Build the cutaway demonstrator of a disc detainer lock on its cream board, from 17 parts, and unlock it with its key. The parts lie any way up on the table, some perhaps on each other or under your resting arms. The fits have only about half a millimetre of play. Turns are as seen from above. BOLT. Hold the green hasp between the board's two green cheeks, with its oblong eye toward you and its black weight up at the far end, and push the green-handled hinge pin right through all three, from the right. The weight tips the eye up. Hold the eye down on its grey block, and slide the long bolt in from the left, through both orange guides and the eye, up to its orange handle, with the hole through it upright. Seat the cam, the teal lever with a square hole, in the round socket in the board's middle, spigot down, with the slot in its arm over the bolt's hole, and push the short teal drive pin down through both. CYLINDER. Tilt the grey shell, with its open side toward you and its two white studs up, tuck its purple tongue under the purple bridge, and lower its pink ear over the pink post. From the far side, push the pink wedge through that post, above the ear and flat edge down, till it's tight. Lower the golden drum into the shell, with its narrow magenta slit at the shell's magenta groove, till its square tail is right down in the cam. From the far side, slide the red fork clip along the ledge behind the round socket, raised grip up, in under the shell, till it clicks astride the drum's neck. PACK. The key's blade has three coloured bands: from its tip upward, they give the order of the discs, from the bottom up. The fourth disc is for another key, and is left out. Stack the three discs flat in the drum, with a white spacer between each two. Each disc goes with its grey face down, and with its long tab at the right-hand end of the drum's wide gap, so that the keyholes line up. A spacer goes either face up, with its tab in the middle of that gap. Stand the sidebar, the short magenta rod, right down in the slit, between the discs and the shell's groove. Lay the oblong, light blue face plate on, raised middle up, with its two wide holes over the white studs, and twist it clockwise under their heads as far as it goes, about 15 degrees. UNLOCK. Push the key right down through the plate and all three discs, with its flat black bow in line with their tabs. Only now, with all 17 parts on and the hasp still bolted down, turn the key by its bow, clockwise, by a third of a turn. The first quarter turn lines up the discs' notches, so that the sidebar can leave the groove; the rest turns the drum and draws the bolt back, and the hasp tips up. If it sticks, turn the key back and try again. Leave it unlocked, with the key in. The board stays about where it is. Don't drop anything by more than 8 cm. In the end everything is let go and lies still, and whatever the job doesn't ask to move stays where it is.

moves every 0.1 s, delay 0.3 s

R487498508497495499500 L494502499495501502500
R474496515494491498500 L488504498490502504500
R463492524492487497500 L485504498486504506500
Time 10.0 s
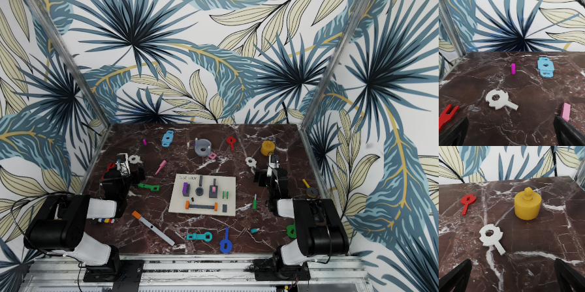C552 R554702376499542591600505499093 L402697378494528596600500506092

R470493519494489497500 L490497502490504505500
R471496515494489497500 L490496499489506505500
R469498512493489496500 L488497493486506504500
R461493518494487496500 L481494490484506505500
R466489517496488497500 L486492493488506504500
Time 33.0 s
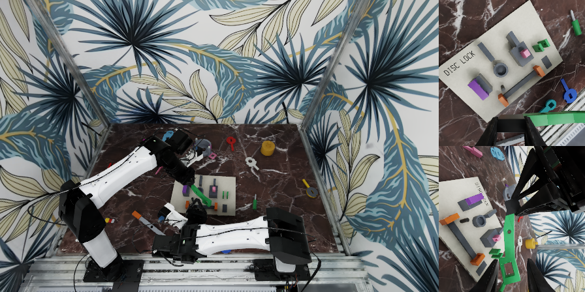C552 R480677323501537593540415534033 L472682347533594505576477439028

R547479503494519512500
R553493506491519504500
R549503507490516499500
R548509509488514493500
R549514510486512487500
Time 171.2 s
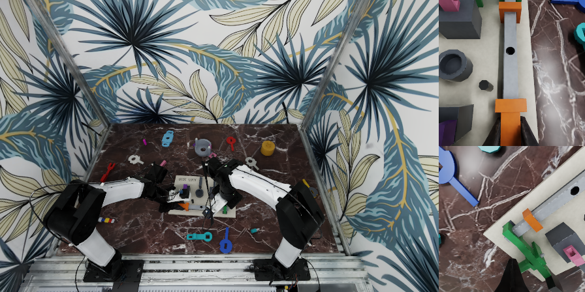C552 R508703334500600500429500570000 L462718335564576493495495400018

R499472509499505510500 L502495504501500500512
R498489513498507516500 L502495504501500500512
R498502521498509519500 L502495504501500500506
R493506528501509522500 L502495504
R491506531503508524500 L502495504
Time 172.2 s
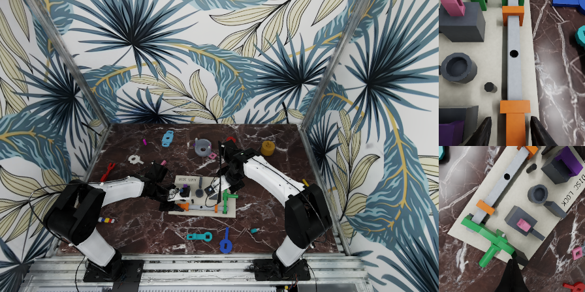C552 R505695348469595508446475581000 L462717336564576493495496400042

R501493526511502519500 L483462495503501503500
R503493522510501517500 L486467494503501503500
R505493522510501516500 L498483486501498506500
R504492521511500516500 L509502475499495510500
R506493521511501516500 L517514467497492513500
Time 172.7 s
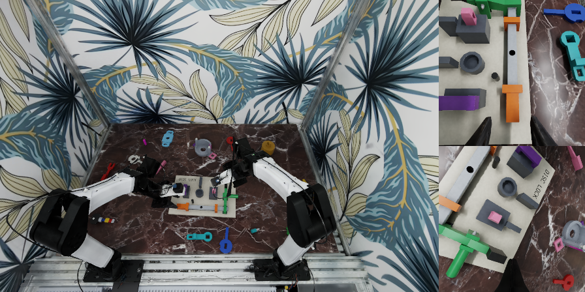C552 R506696359450585519460458582000 L457706336564577495496497400042

R505493516509500513500 L512515473497491512500
R506497518510500512500 L511511481500489509500
R509503521511501512500 L513507482503488507500
R514510522511502512500 L517505476505489506500
R511509518509501509500 L512503485505490505500
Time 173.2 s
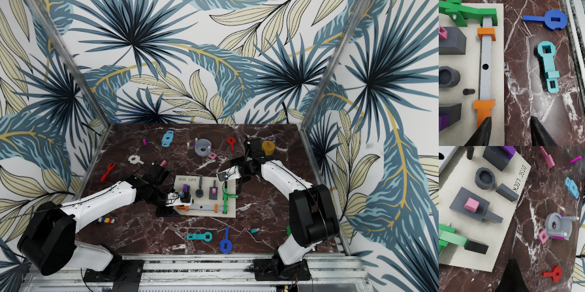C552 R509695366439574528470446579000 L463704324556582492496493400042

R505514512506500507500 L508502490505491503500
R500517505504499505500 L506504492505493502500
R500522501501499503500 L505504488505495501500
R502522500 L505502489505496500500
R503518500 L504501494505496500500
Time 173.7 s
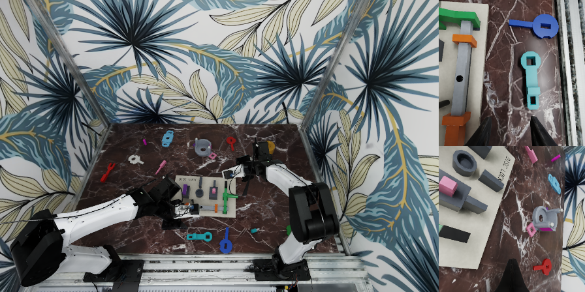C552 R512697372433565537479436574000 L469705314551586495501494400042

R503516499 L503501497505496500500
R503515499 L502502499504497500500
R503515500 L502502500504497500500
R504515499 L502502500505497499500
R504513498 L501502502505497499500
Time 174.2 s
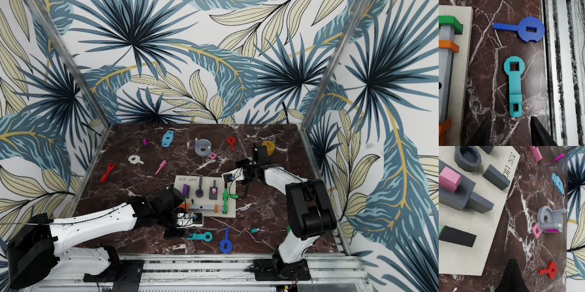C552 R512703372433564537479435573000 L472706306551586496501495400042

R504510498 L501501502505497499500
R503509499 L502500503505497499500
R503508499 L501500503505498499500
R503509498 L500501505505498499500
R503509498 L499501507505497499500
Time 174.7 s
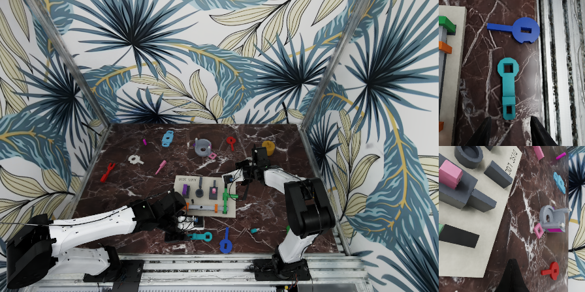C552 R512705372433564538479435573000 L473706304550586496501494400042

R503508498 L499501507504497499500
R501504499 L499501507504498499500
L499501506505498499500
L499500506504498500500
L500500505503499500500
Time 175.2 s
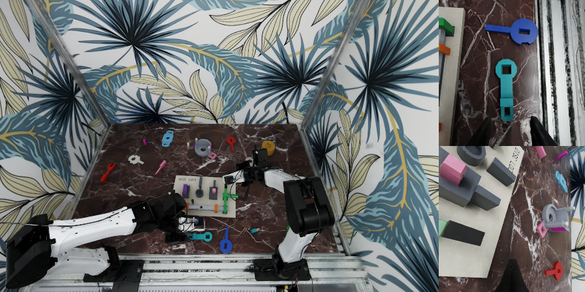C552 R513707371432564537480435574000 L473706303550586496501495400042

L501499503
hold
hold
hold
hold
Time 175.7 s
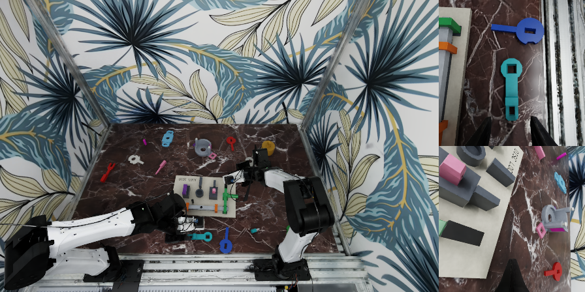C552 R513706372432563537480435573000 L473707305551586500503498400042

L502499500500500500506
L503498501499500501506
L504502501499499509500
L505506501499498518500
L512508501499499523500
L514509502499498526500
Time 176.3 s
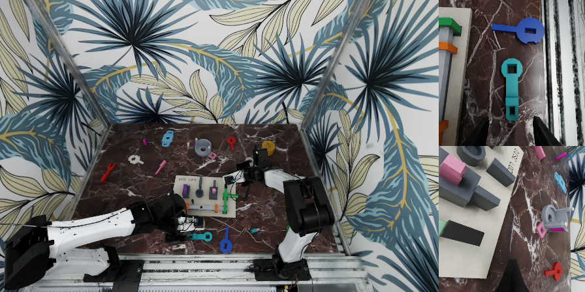C552 R513706372432563537480435573000 L473707305550587500503499400047

L512519502499498523506
L508527501500498519506
L499528499499498515500
L494525498499498511500
L493519499499498507500
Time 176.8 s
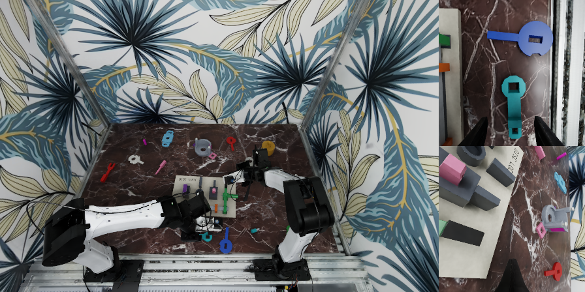C552 R513706372432563537480435573000 L483710306530596500501499400052

L493517499499499505500
L493515498499499504500
L492517497499499505500
L492517497499499505500
L493517496498499505500
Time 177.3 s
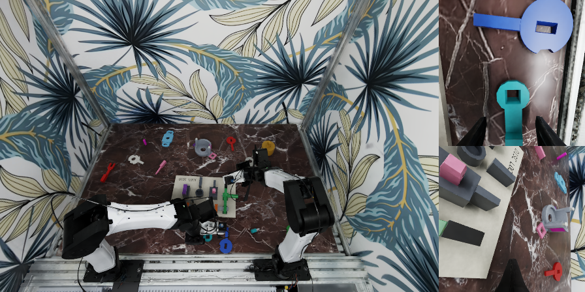C552 R513707372432563537480435573000 L483717306520598500502499400053

L492516496498500505500
L494509497499500503500
L496503498499500501500
L496502498
L495502498
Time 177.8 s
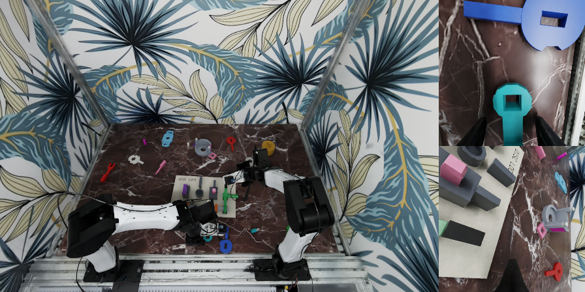C552 R513707371432563537480435573000 L482721305519598500502499400053

L495502497
L494502497
L494502497
L494502497
L495502498
L496501498
L497500498
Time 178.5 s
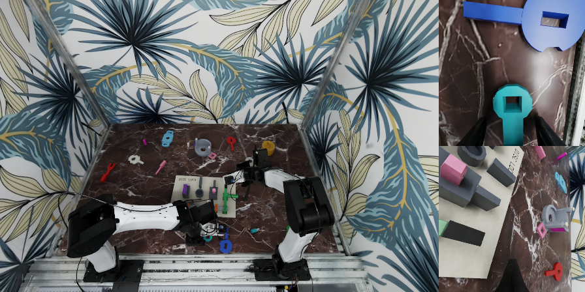C552 R513707371432563537480435573000 L482721305519598500502499400053

L497500498
L498500499
L498500499
hold
R509488500 L503496501500500499460
R518476500501498500500 L508493503501500498460
R518472500 L509492503501500497475
R519469503503498502500 L510493504501500497489
R519474500502499502500 L510493504501500497490
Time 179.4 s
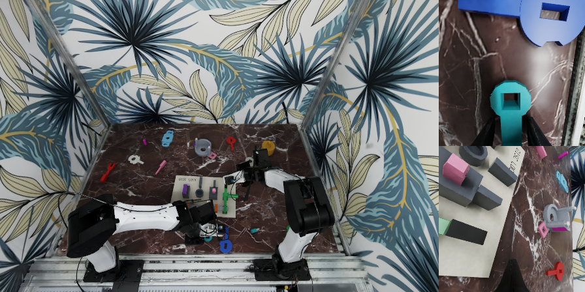C552 R514707371432564536480437575000 L481721305518598499502499400027

R514482499 L510493504501500497490
R507485499502498502500 L510493504501500497490
R498484500503497502500 L506479504501499498490
R496484502504497503500 L502464504500498499490
R496483504505497503500 L499459504500497499490
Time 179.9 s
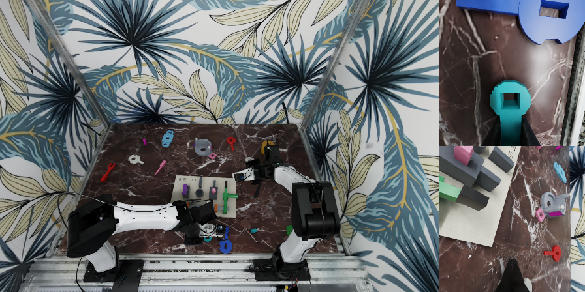C552 R524703371434566537481438576000 L481721305517598499502498400020

R496483504505498503500 L499467508498489501490
R497485504504498502500 L499481511496481504490
R498490503503499501500 L499491517494475505490
R499496502 L500497519494471505490
L500501520494470505490
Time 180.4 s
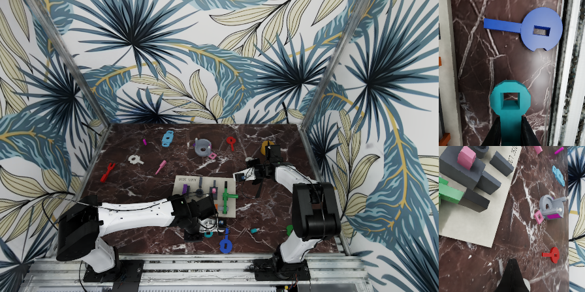C552 R523701371432564536480437575000 L482710306519598500506499400020

L502501520494470505490
L503500521495469505490
L502500522495469504490
L500500522495469505490
L499501522495469505490
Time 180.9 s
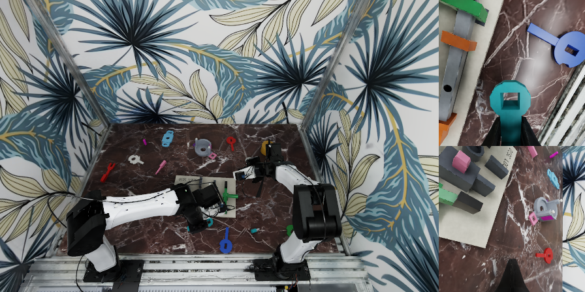C552 R523698372431563537480435573000 L483707313515599499539494408020

L500501522496469505490
L499502522496469505490
L497502522496469505490
L496503523496469505490
L495503522496469505490
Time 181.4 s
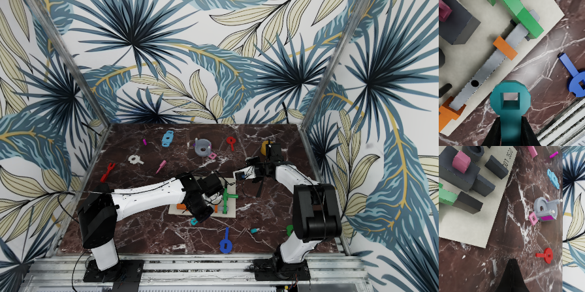C552 R523698372431563537480435573000 L484705322512599499569491428020

L496504522496469506490
L495504521496469506490
L494504521496469506490
L492505521496470506490
L492505521497470506490
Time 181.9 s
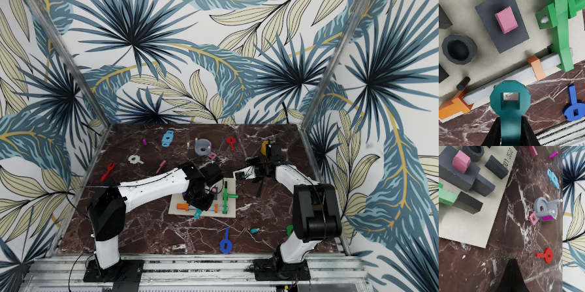C552 R523698372431563537480435573000 L484704330509600499590492458020

L492506520497470506490
L491506519497470507490
L492506514497478506490
L493508513497480505490
L493509511497482505490
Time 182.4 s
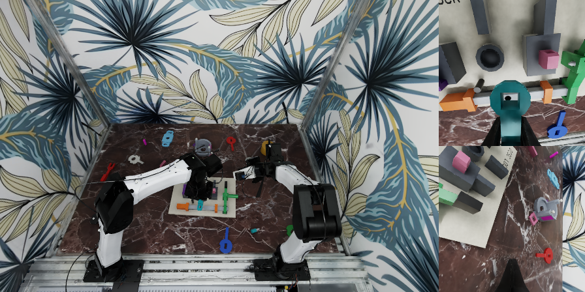C552 R523698372431563537480435573000 L483703338506600498600494493020

L495509510498485505490
L495512508499490504490
L496513506499494504490
L496516505499496503490
L496518506499497503490
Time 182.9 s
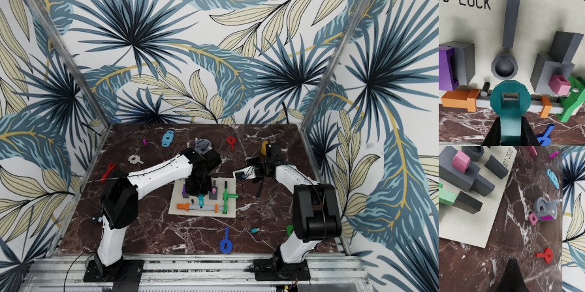C552 R523698372431563537480435573000 L481704342504600496599497515020

L496519506499498503490
L496518505499498504490
L496516503499498504490
L496514503499499503490
L496513503499499503490
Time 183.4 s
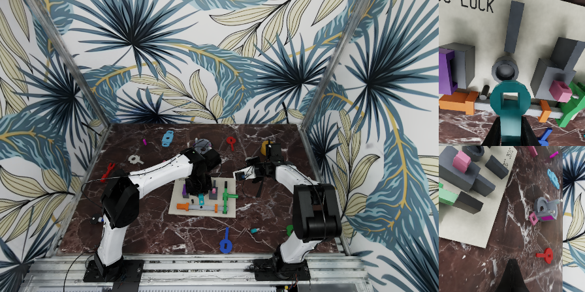C552 R523698371431563537480435573000 L481705343504600497598496517020

L495513502499499503490
L495513502499499504490
L495511502499499503490
L497507502
L497502502
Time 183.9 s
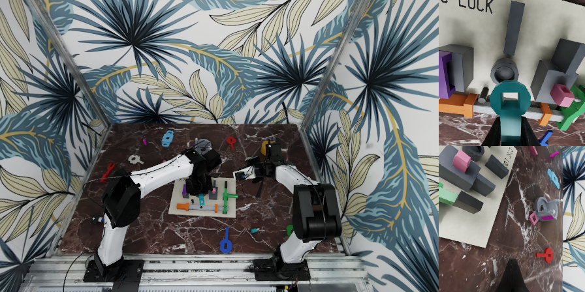C552 R523699372432563537480435573000 L481706344504600496598497517020

L499500502
hold
hold
hold
hold
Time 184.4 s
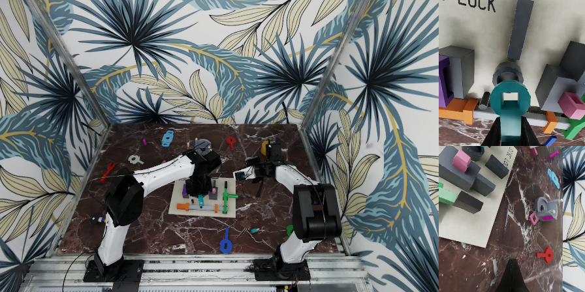C552 R523699372432563537480435573000 L481709344502600495598499518020

hold
L499502499
L499505499
L499505500499499500490
L500506501
L500507501
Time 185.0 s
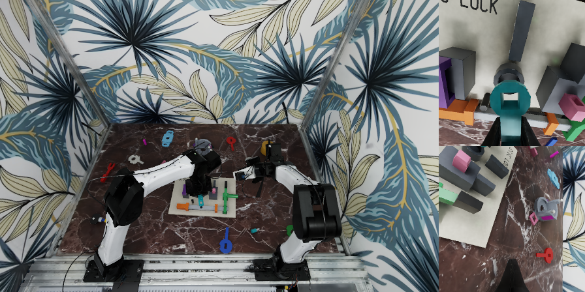C552 R523699372432563537480435573000 L480709344501600495598500518020

L500507500
L500505499
L501503500
hold
hold
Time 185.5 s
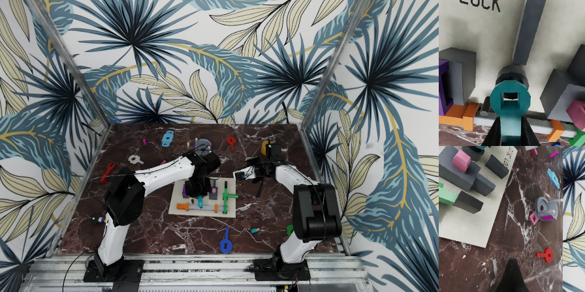C552 R523699372432563537480435573000 L479711344501600495598500519020

hold
L499501498498500501490
L497501496
L497500496497500501490
L498499496496501500490
L498500499498501500490
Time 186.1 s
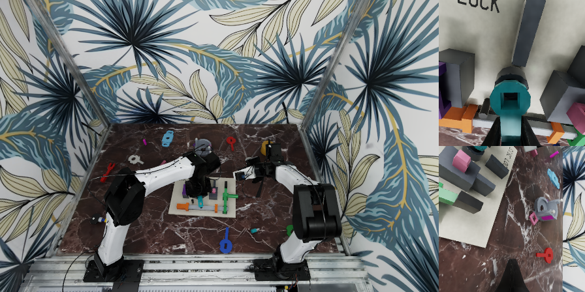C552 R523699372432563537480435573000 L480712344501600495598500519020

L500502501
L501502502500501500490
L501502502
L501502502
L500503503
L500503504501501501490
L500503502501501500490
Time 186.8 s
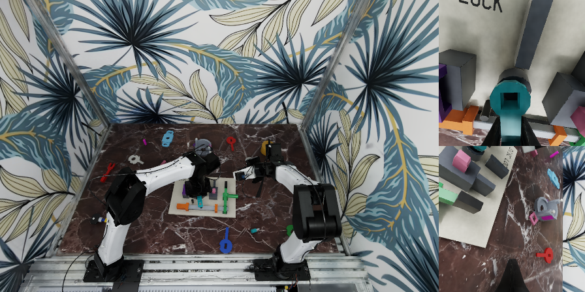C552 R523699372432563537480435573000 L479713344501600494598500520020

L500501500500501500490
hold
hold
hold
hold
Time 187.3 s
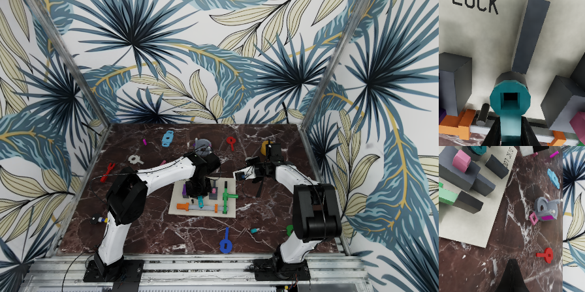C552 R523699372432563537480435573000 L480714345501600495598500520020

L501497499500500499490
L502494499501500499490
L503492498501500498490
L504491498
L505493499505500498490
L506494501508500499490
L505496502510500499490
L505497502511499500490
L505497502511499499490
L505497502511499499490
L505497502511499499490
L505498501510499499490
L505498501509499499490
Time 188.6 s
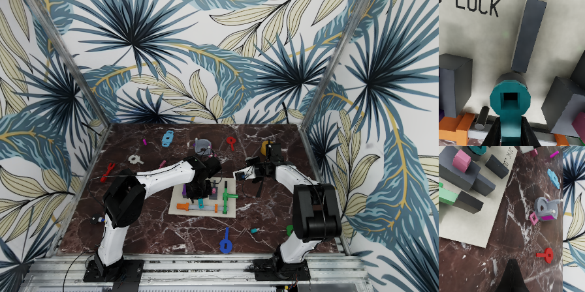C552 R523699372432563537480435573000 L480715345500600503598500519020

L506499501509499499490
L505499499507500499490
L504500497506500499490
L502502497504500499490
L501504498502500500490
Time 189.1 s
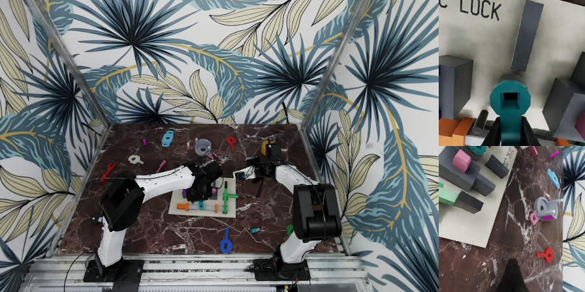C552 R523699372432563537480435573000 L480716345498599513598500519020

L500506499
L499506499499500501490
L499507498
L500506497
L501506497
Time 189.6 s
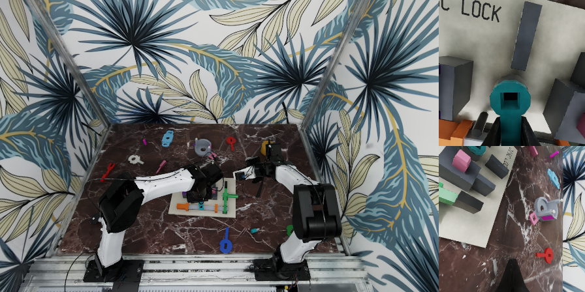C552 R523699372432563537480435573000 L480716345498599517598499518020

L500506497
L501506497
L500506498
L500506498
L499506498
L500496502500499500514
L501487506501499499500
L501486506501499498515
L504483506502499497505
L504483506502499497500
L504483505502500497500
L504484505502500497500
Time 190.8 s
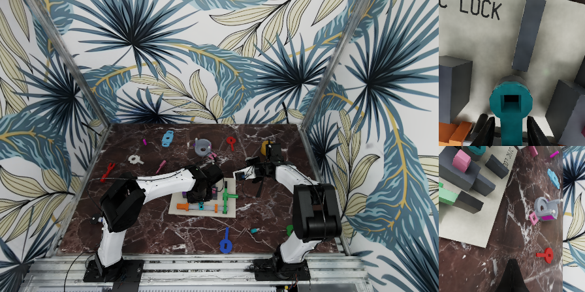C552 R523699372432563537480435573000 L479717345497599516598500519035

L504485505502500497500
L503472497501500499500
L501460487500502500500
L504441485501505500500
L506428484502507498500
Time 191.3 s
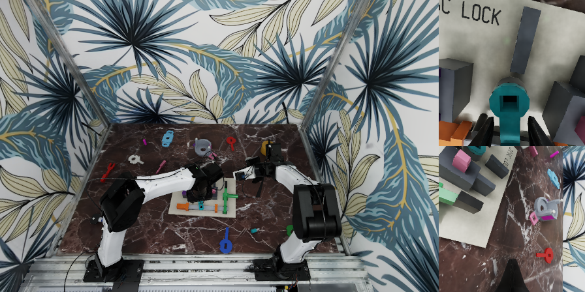C552 R523699372432563537480435573000 L480716345497599516598500519037

L517429487505514497500
L521438488506520497500
L524451485507525498500
L526459484508527498500
L529472484510528498500
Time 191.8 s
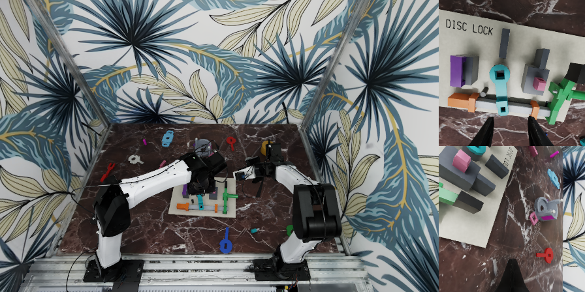C552 R523699372432563537480435573000 L485694344503598520599494512037

L532480485511528496500
L534486487513528495500
L538486489515527492500
L539488489516527491500
L540489489516527490500
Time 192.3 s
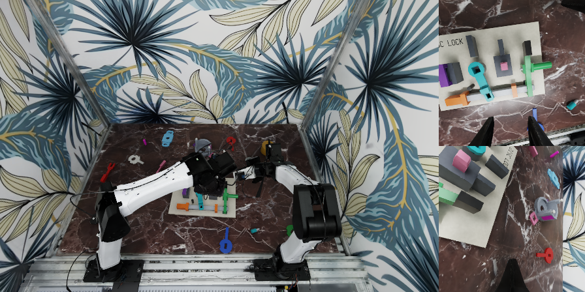C552 R523699372432563537480435573000 L496683338513596525597492479037

L540490488517526490500
L540489487517525490500
L540488484518525489500
L540487482518525488500
L539488481519525488500
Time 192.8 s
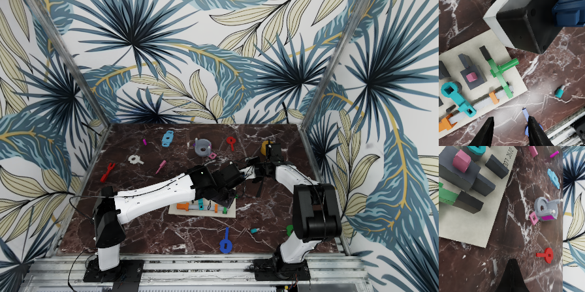C552 R523699372432563537480435573000 L508684332528591530585491448037

L541489481519524487500
L541497481519523487500
L540504481518522488500
L534502486515517489500
L535504486515516487500
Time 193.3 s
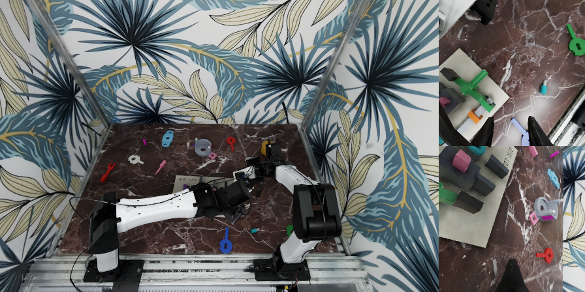C552 R523699372432563537480435573000 L519687323543584532564496424037

L536510485515516486500
L532515484514515488500
L526517485512512490500
L520515488509509491500
L514514490507507493500
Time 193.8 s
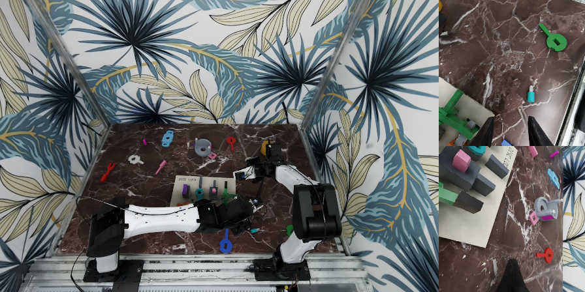C552 R523699372432563537480435573000 L527695316556576533546504411037

L511512491506506494500
L510510491505505494500
L509509491505504495500
L509508491504504495500
L508507492504503495500
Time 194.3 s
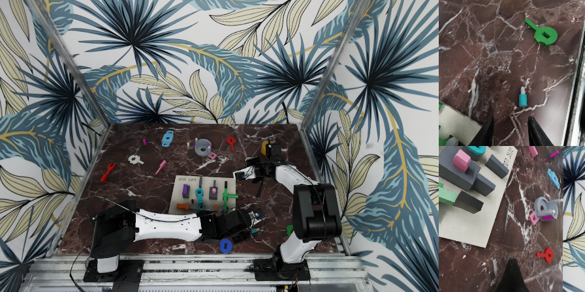C552 R523699372432563537480435573000 L529703312562572532537509408037

L507508492503503496500
L507507493503503496500
L507506493503503496500
L506505493503503496500
L506504494502502496500
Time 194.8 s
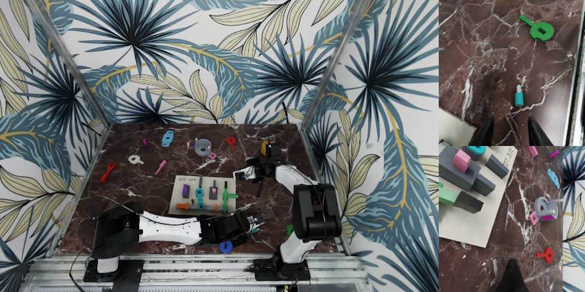C552 R523699372432563537480435573000 L530706310563571532535511407037

L507502494502502497500
L507502495502502497500
L506501495502502497500
L507500495502502497500
L505500496501501497500
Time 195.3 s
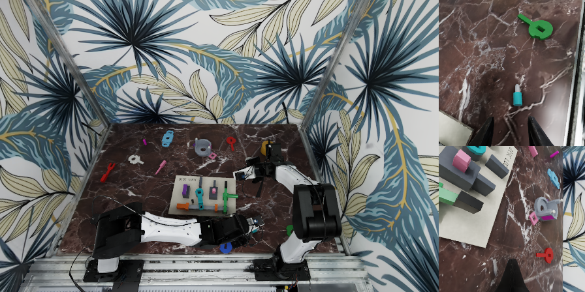C552 R523699372432563537480435573000 L530707310564570532534512407037

L504500497
hold
hold
hold
hold
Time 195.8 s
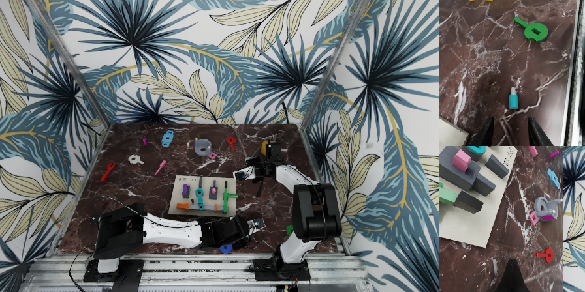C552 R523699372432563537480435573000 L531708309566568532533512406037

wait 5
L502496504501500499495
L505492507501499498495
L509505510502499498500
L512516513503498498500
L514521514503499498500
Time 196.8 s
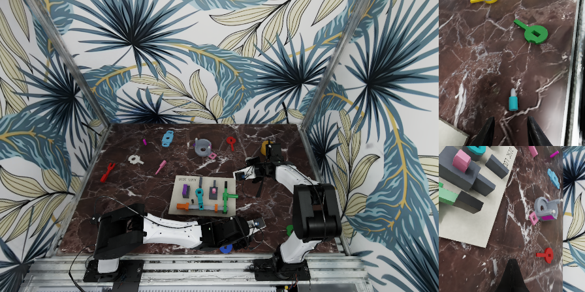C552 R523699372432563537480435573000 L532707309566567532533512406034

L513512513503499497500
L516500511502500495500
L518494511501500494500
L519494512501500494500
L518496512501500495500
